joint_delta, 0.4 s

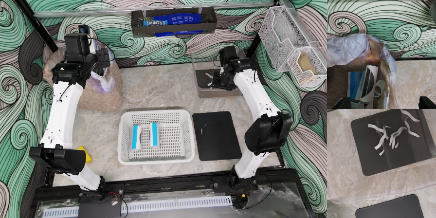R joints 6 105 101 -66 6 21, 418 -277 207, 37 -6 -93, -27 -96 -4, 43. L joints -8 99 114 -47 -9 -4, 483 260 383, 85 3 -52, 2 -100 -3, 78. Camera -88 15 919, 49 -2 -87, -7 -100 -2

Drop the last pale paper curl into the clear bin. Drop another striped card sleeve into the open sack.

R585415292479461735499 L320397357382376341501
